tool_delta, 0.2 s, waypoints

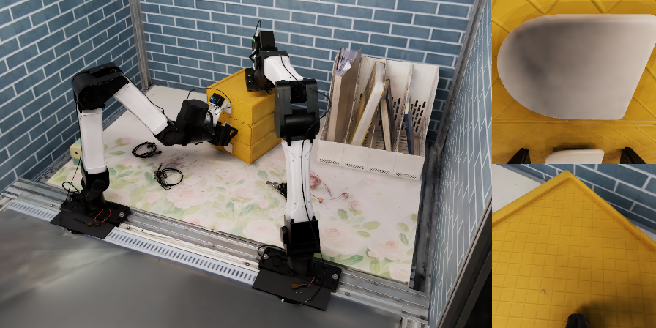R 38 682 1327, -13 66 74, 99 0 17, 0. L -65 802 1262, 59 35 73, 77 0 -63, 63. Camera 919, 0 60 80, 100 0 0

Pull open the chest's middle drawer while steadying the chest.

R483500507500493500500 L500500500500500500501
